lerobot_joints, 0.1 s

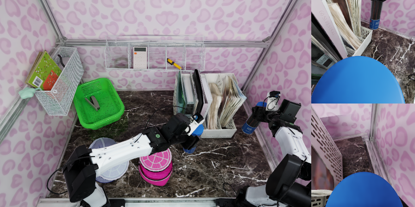R joints -29 81 58 -11 -17 -10, 392 -463 214, 82 -13 -55, -17 -98 -2, 64. L joints -58 92 74 -16 0 0, 254 -105 233, 43 -70 -57, -85 -53 0, 62. Camera -118 60 885, 64 0 -77, 0 -100 -1
{"right_j1.pos": -29.3, "right_j2.pos": 80.9, "right_j3.pos": 57.6, "right_j4.pos": -11.5, "right_j5.pos": -17.1, "right_j6.pos": -9.5, "right_grip.pos": 70, "left_j1.pos": -58.4, "left_j2.pos": 91.9, "left_j3.pos": 73.7, "left_j4.pos": -16.0, "left_j5.pos": -0.3, "left_j6.pos": 0.2, "left_grip.pos": 68}

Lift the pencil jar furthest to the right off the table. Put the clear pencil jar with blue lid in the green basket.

{"right_j1.pos": -33.1, "right_j2.pos": 74.0, "right_j3.pos": 63.0, "right_j4.pos": -21.9, "right_j5.pos": -21.5, "right_j6.pos": -12.4, "right_grip.pos": 25, "left_j1.pos": -58.4, "left_j2.pos": 90.2, "left_j3.pos": 78.0, "left_j4.pos": -22.2, "left_j5.pos": -0.1, "left_j6.pos": -0.1, "left_grip.pos": 22}
